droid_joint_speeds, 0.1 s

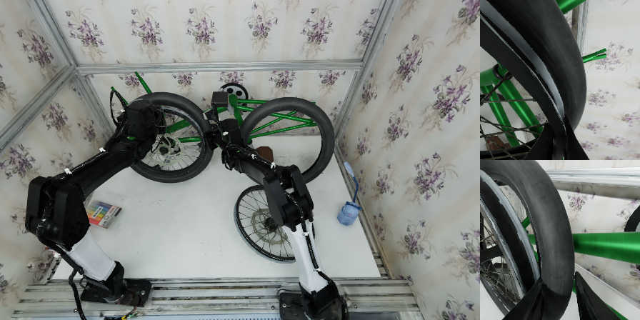R joints 32 131 103 17 -7 -8, 544 83 234, 75 64 -17, 66 -74 12, 41. L joints -13 95 78 6 -21 -94, 516 250 335, 97 16 -18, 18 2 98, 15. Camera -156 -99 840, 67 5 -74, 8 -100 0

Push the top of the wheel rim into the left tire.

[0.00, 0.00, 0.00, 0.00, 0.00, 0.00, 1.00, -0.01, 0.00, 0.01, -0.01, -0.01, 0.00, 1.00]
